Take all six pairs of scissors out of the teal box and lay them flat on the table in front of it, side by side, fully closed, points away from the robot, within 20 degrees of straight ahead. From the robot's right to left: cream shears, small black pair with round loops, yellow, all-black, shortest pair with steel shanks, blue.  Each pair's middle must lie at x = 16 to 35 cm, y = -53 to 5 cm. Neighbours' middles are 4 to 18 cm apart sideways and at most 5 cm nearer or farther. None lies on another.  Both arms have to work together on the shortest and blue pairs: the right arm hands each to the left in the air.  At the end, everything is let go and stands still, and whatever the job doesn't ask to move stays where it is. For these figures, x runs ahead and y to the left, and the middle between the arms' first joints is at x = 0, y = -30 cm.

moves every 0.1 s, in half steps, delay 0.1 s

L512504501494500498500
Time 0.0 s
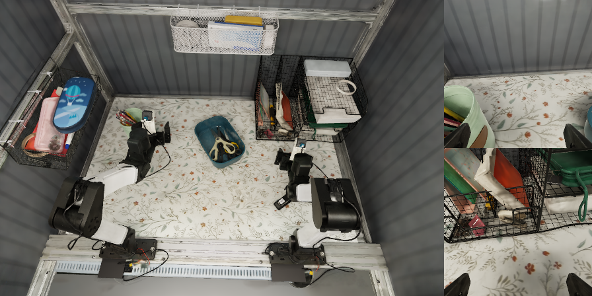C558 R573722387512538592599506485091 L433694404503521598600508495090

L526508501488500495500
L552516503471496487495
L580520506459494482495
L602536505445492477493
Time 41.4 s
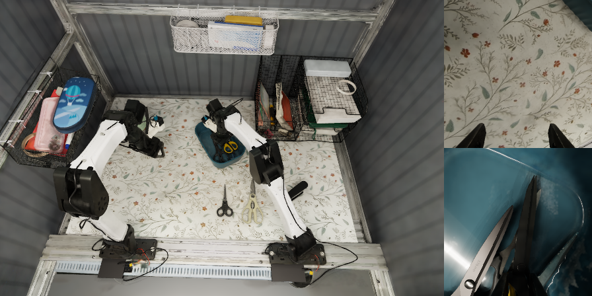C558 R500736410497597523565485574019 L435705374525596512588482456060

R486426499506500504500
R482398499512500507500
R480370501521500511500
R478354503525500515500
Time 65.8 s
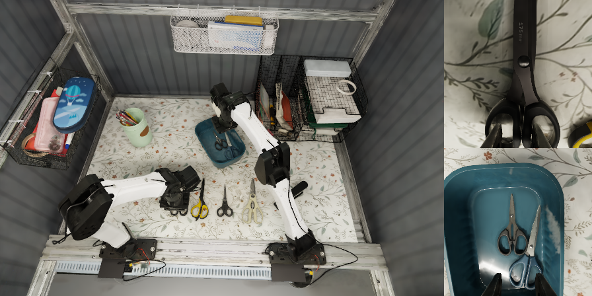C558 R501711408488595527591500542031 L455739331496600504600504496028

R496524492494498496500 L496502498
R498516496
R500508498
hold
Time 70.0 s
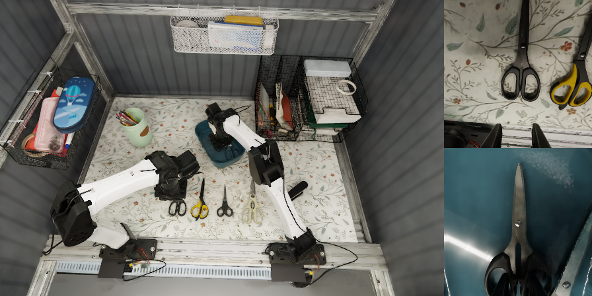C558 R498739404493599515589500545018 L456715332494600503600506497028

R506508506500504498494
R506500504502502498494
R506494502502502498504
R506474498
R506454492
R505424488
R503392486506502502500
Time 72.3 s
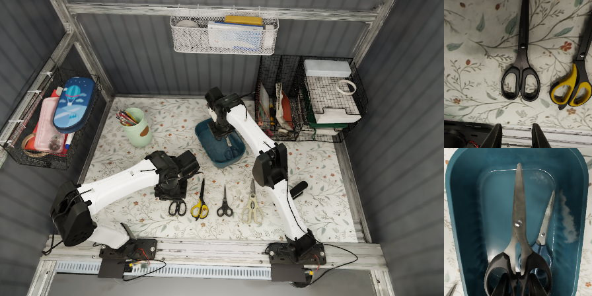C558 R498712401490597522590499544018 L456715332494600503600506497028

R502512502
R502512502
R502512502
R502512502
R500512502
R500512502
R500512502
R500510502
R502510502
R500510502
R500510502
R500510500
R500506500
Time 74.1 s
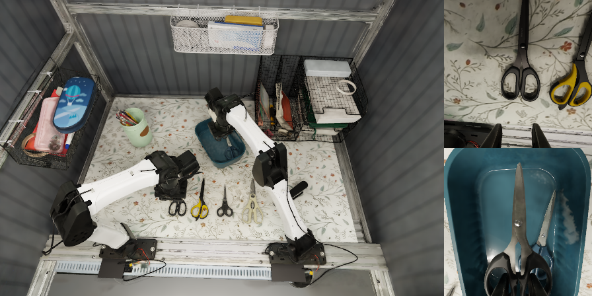C558 R498715401491598520590499544018 L456715332494600503600506497028

R474438465496508550500 L509470528506496458500
R464404456500514572500 L516460537509496441500
R450388456502516586500 L522458539509498431500
R439398451499516594500 L526462541508500423505
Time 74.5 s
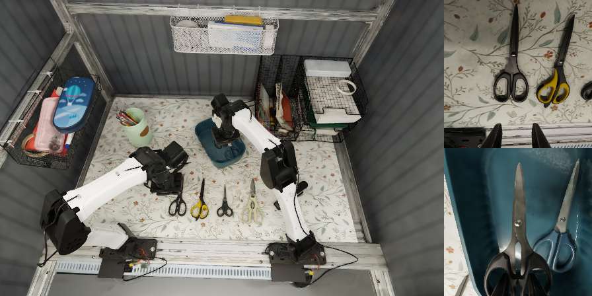C558 R499716393476596511591518537018 L455710337514599505599486502028

R432410451497516598500 L534462544510502419505
R429422449493516600500 L540464546512504415511
R431422449493514602500 L544462548516504413508
R432412455497514600500 L547460550518504411514
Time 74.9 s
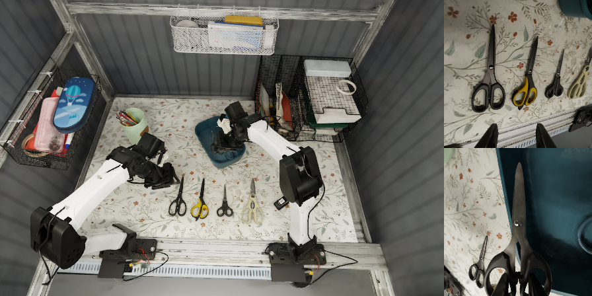C558 R494712381442581510581555522018 L456706343546588509588453508038

R434404459501512600500 L545456552522504409510
R438398467505512594500 L545450556524504409514
R444396469506510590500 L541444556525504407510
R451394472508508584500 L539442554526502413512
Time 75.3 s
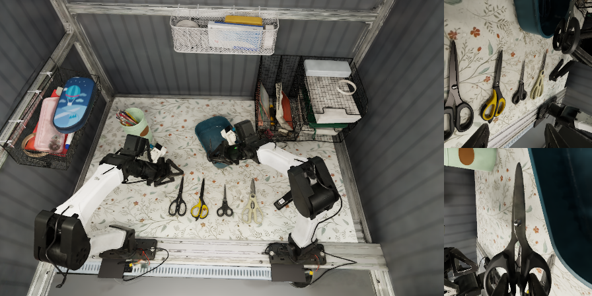C558 R489711372417555513556583505018 L459705350576563515562423511056

R452394466510506582500 L533444550524502419508
R456392464510504578500 L526442543525502429509
R462392462512506576500 L520438541525502437506
R469398472513504565500 L514438533523502447506
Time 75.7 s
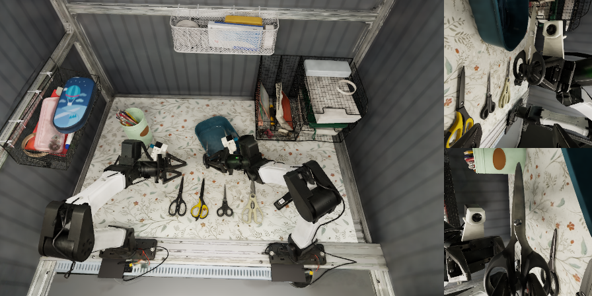C558 R483708367406528519528596496018 L464703357592533520532406510069

R477414477513504553500 L509440528524502453500
R488432491514502537500 L505444522524502459506
R496442494515502525500 L503448518524502461500
R500454496515500517500 L501448514524500467505
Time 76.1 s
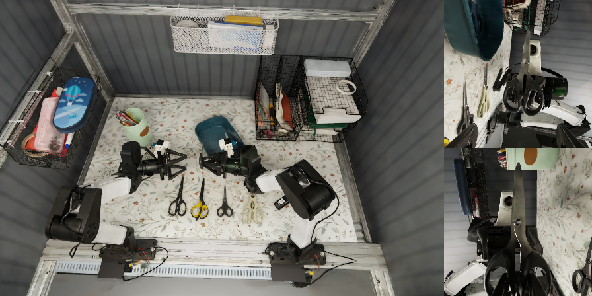C558 R480701364403508521507600496018 L466701362596513523511401509076

R500466494513500511500 L498448508524500469500
R500476492510500507500 L496448498525502479500
R500480492508500506500 L496454490523502485500
R500482492508498506500 L495462484522502491500
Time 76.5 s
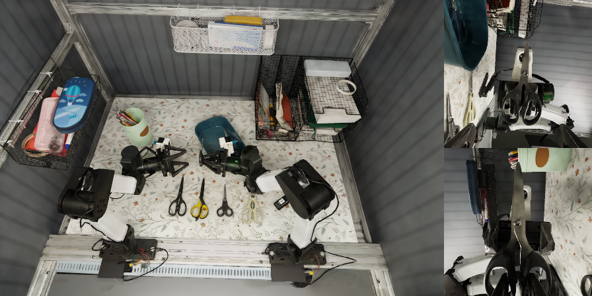C558 R480698364402503522503600499018 L466699366597500525499400507079

R500484494506498504500 L495474484518502495500
R500488496506500502500 L495484486512502497500
R500492496 L495488486510502498500
R500494498 L495490488510502498500
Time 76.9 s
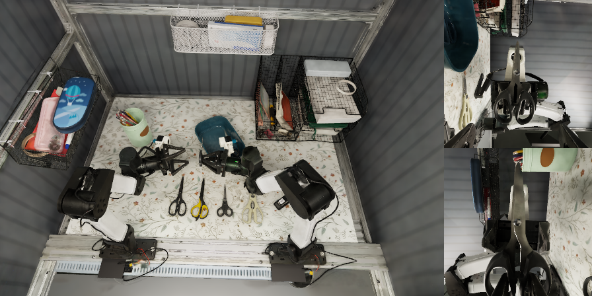C558 R479697363402501522501600501018 L466696365597497524496400503079

R500492500 L496490492510500500500
R502492500 L496492498508500500500
R502494500 L498496500
L498496500
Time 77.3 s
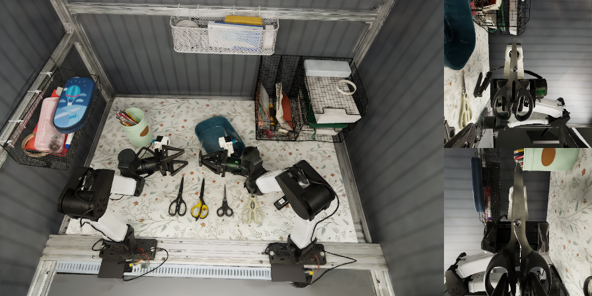C558 R479696363402501522501600502018 L466695364597496523496400500079

hold
R500504502
R500506502
R500504502
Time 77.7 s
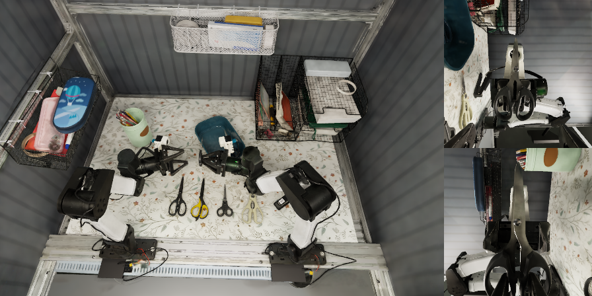C558 R479695363402500522501600503018 L466695364597495523495400499079

hold
hold
hold
hold
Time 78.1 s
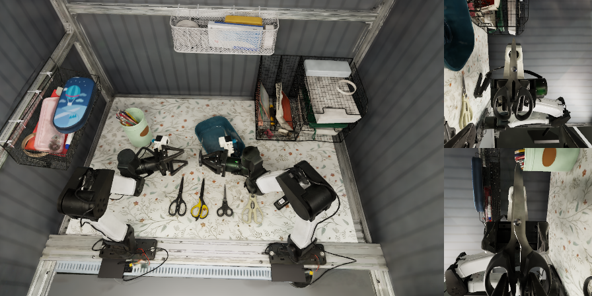C558 R479696363402501522502600502018 L466695364597495523496400498079

hold
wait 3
L510502500
L518500497502500500500
L536500492504498500500
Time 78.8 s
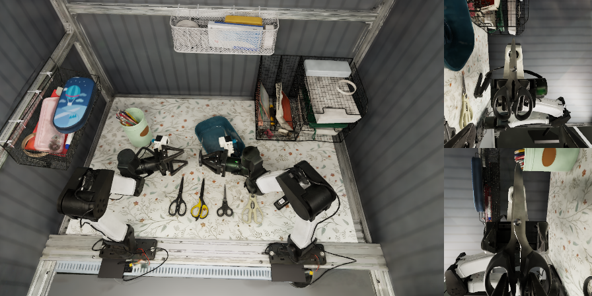C558 R479696363402501522502600502018 L466695364597495523496400498079

L552500491506498500500
L562500493506498498500
L562500501504494498500
L554500507504492500500
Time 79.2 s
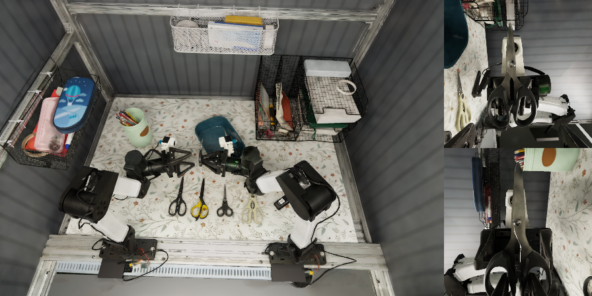C558 R479696363402501522502600502018 L474694361598495521496400496079

L547502514502492500500
L533502520500492500500
L525502521500492500500
L517504519500494500500
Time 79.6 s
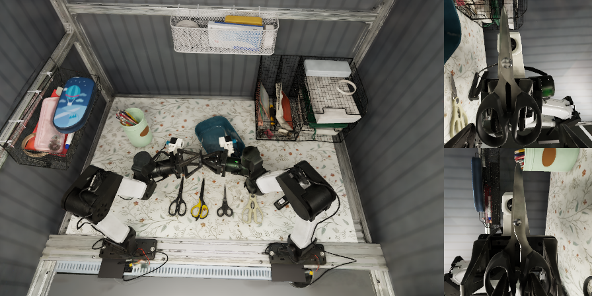C558 R479696363402501522502600502018 L480694360597494522496400494079

L513506513
L511506513498498500494
L509504512500498500494
L510502509500498500488
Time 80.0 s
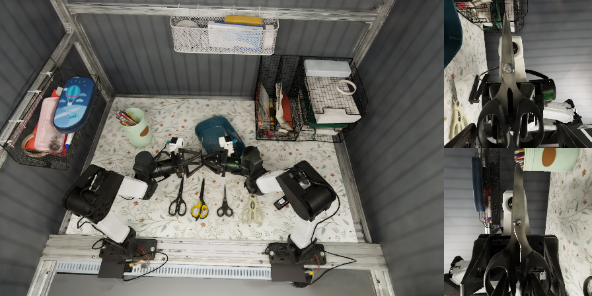C558 R479696363402501522502600502018 L481694361597495523496400494076

L510502509500498500488
L508502508500500500488
L504498506502500498488
L502494502502500498488
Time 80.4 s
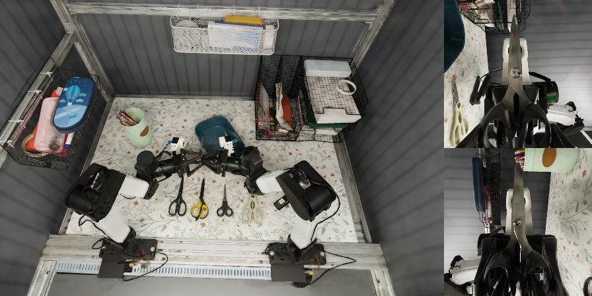C558 R480696363402501522501600502018 L482696362597495524496400495060

L500494500502500498488
L500494500502500498494
L500494500502500498494
L500494500502500498494
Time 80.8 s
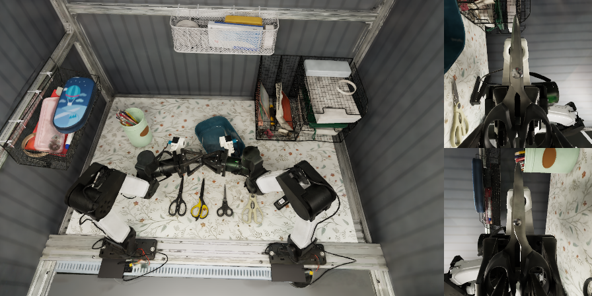C558 R480696363403501522502600502018 L482696362597495524496400495058

L500494500502500498504
L500494500
L500494500
L500494500
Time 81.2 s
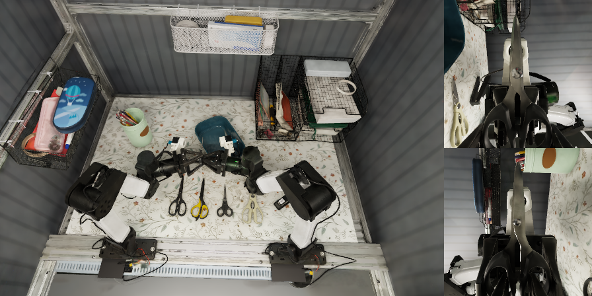C558 R480696363403501523502600502018 L482696362597495524496400495058

L500494500
L500494498
L500494498
L500496498
L500496498
L500496498
L500496498
L500496498
hold
hold
R500504498
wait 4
R500504498
R500504498
R500504498
R500504498
R500504498
R500504498498498500514
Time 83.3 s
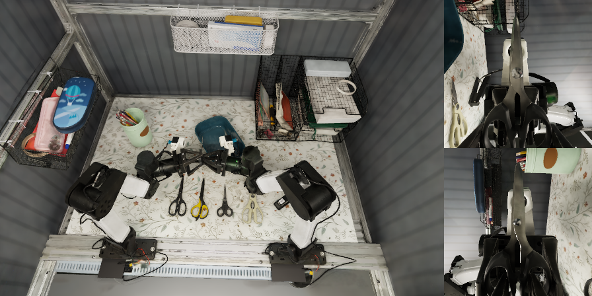C558 R480695364403500523501600503018 L482695363597494524496400495058

R500504498498498500509
R500504498498500500505
R502506500 L500506502
R502506500 L500508502
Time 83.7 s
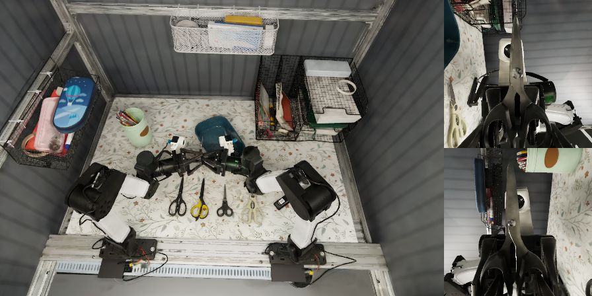C558 R479695363403500522500600502027 L482694362597493524495400493058

R502506500 L500508502
R502506500 L500508502
R508506500 L500508502
R514506499 L500508502
R530506499 L490506502
R544502500 L480506503
R554504505500498490500 L462506502500498506500
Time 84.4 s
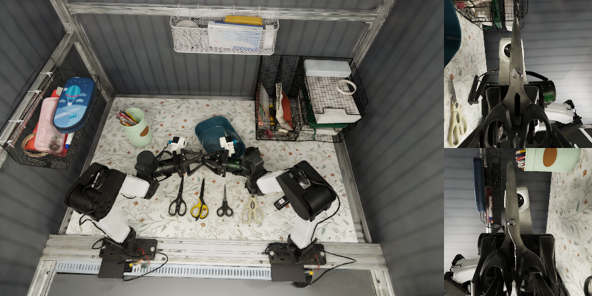C558 R481696362402500521501600502027 L482695362597494522495400495058

R561502515501498480500 L444508499501496512500
R549490520509494472500 L441520485499498524500
R537484520512490465500 L450542470494502534500
R527488525514488459500 L460564464488504543500
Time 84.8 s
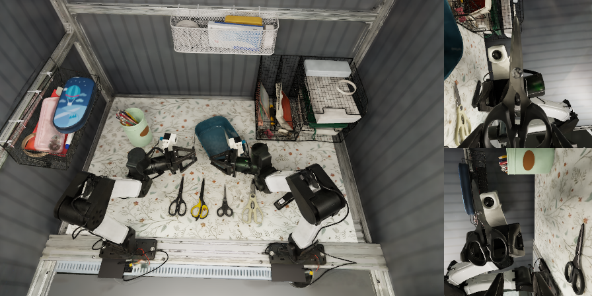C558 R489700365403512521512599497027 L474690363596496526500401488058

R527500525512488453500 L462582464482502547500
R529514525507488446500 L460588464479502551500
R533518522507488442500 L458584462481500553500
R539522528507488434500 L448588455481498563500
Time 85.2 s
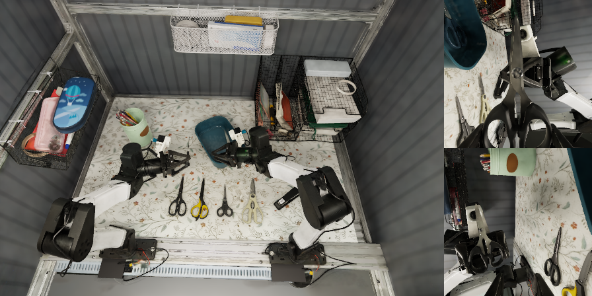C558 R492700370407532516533594502027 L469694359595515527520403487058

R546536532504490426500 L439594447482498573500
R552550533500490418500 L431600437482496583500
R558554529500490414500 L422606430480496589500
R559550527500488414500 L416608422481496593500
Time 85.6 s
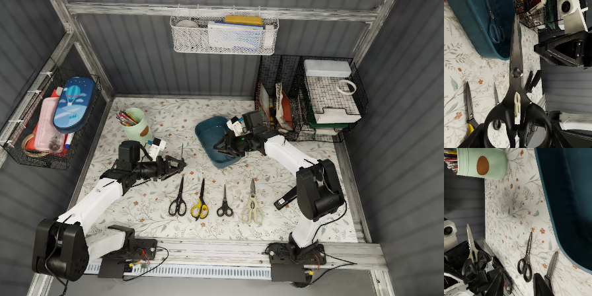C558 R495702378421560514561579507027 L462701355584544531549414488058

R559544525502486414500 L412604422481496595500
R559540523502486414500 L412598422483496595500
R563536525502486414500 L406592427485494597500
R567532527500488412500 L402586431487492597500
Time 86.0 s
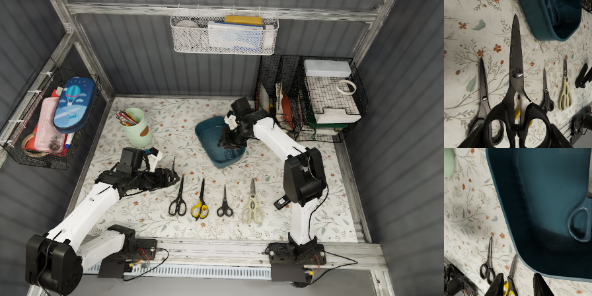C558 R499708385449586510586549513027 L452712346558575531581442491058

R570526529500488412500 L399582435487490595500
R569522525500490418500 L403588445488488583500
R569518519498490422500 L410594452488486573500
R565510509499492438500 L424600460489486553500
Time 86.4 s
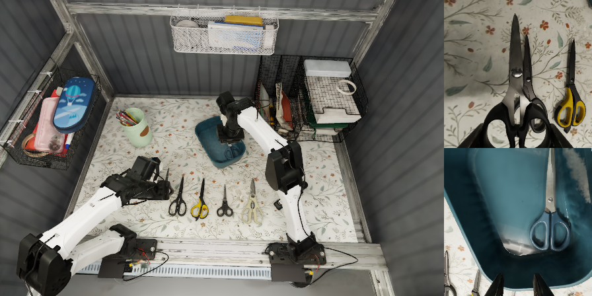C558 R503713392483598510597515519027 L444721339526591531597476490058

R558502503498494450500 L440596469488488539500
R548496494496496466500 L457578480491488524500
R536488496499498478500 L473562487495492516500
R526488495499498486500 L481546489496494510500
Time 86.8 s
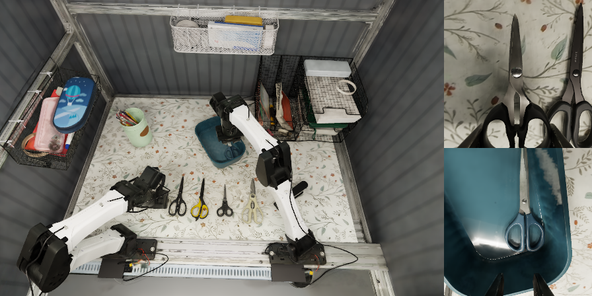C558 R508716394503600509598495521027 L438733336509595529599492494058

R520488495500498490500 L481540487494496508500
R516488499502498492500 L479532485492496508500
R512488501502498494500 L479528483491496510500
R510490502 L477526479491496510500
